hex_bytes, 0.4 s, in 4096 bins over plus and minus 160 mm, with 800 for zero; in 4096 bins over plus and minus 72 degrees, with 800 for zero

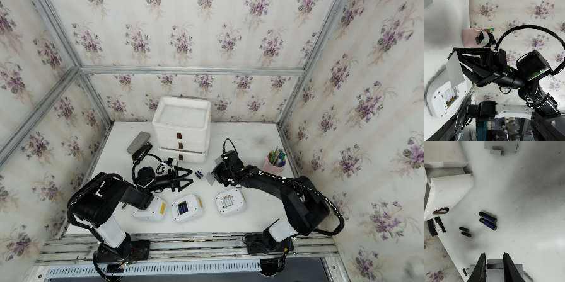R 41 797 451, -50 77 40, 57 64 -52, 17. L -71 721 394, 97 1 25, 1 -100 1, 70. Camera 882, 3 77 64, 100 -3 0

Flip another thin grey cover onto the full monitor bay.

73B678738A186C976FE1C800800800800800800437
